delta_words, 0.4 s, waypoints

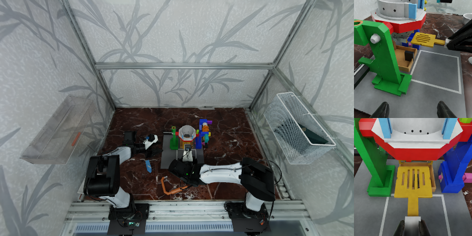R 58 793 379, 2 49 87, 100 -1 -2, 15. L -102 779 425, 90 34 26, 28 0 -96, 51. Camera 894, 0 77 64, 100 0 0

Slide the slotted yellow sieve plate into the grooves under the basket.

R down 1 away 4 tipaway 2 cw 1 close 15 L right 0 tipaway 0
